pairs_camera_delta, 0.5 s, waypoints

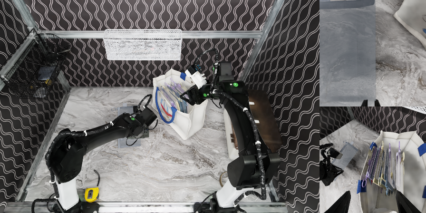R 122 -59 779, -61 -1 79, 70 -48 52, 70. L -106 131 913, -6 20 98, 100 -7 7, 11. Camera 885, 0 -63 -78

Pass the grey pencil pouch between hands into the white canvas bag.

R: position x=-22 y=+52 z=-83 rotation rx=-11.9 ry=-15.7 rz=+0.2 grip=+1 | L: position x=+52 y=-13 z=-65 rotation rx=+22.7 ry=+14.1 rz=+12.3 grip=-11
